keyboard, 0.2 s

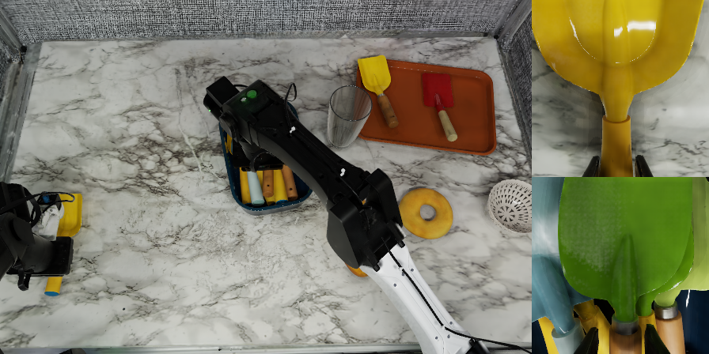R 1 840 402, 14 98 11, 99 -14 1, 32. L -394 859 204, -6 99 10, 100 6 2, 22. Camera 881, 0 91 41, 100 0 0

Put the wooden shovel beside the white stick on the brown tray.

L> f1 s1 x22
